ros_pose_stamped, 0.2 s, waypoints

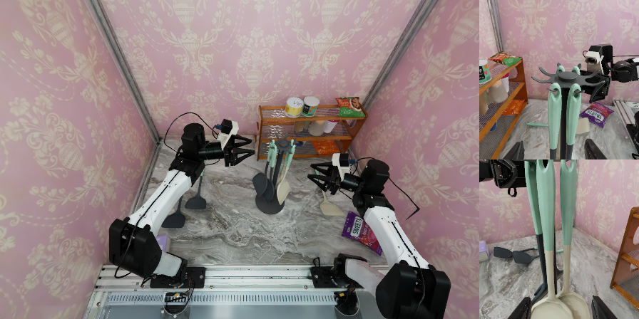R 286 -192 296, 42 91 -5, 91 -42 -1, 49. L 324 36 387, 16 -99 -3, -99 -16 2, 50. Camera -125 67 877, 63 0 -78, 0 -100 -1
right_pose: {position: {x: 0.2865, y: -0.1918, z: 0.2959}, orientation: {x: -0.613, y: -0.387, z: -0.579, w: 0.373}}
right_gripper: {position: 0.0492}
left_pose: {position: {x: 0.3237, y: 0.0363, z: 0.3873}, orientation: {x: 0.551, y: -0.458, z: 0.527, w: 0.456}}
left_gripper: {position: 0.0500}

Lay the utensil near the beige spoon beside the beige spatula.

right_pose: {position: {x: 0.2865, y: -0.1918, z: 0.2959}, orientation: {x: -0.617, y: -0.386, z: -0.577, w: 0.370}}
right_gripper: {position: 0.0501}
left_pose: {position: {x: 0.3268, y: 0.0426, z: 0.3552}, orientation: {x: 0.537, y: -0.483, z: 0.506, w: 0.472}}
